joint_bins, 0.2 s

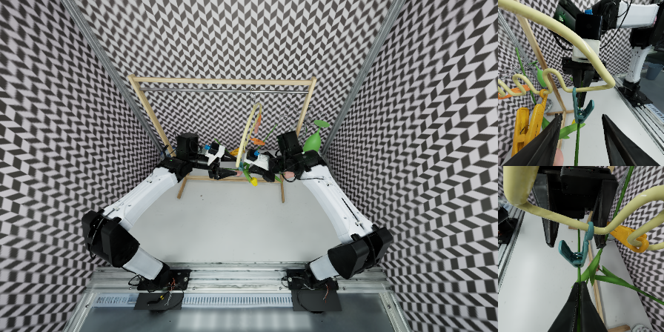R joints 20 90 96 -53 -41 -53, 335 -60 309, 24 79 -57, 96 -12 24, 4. L joints -22 96 88 -17 70 33, 333 6 337, -6 -99 -16, -99 8 -15, 60. Camera -40 -53 795, 63 1 -77, 0 -100 -1

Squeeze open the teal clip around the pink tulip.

128 127 127 128 128 128 50 128 128 128 128 128 128 161
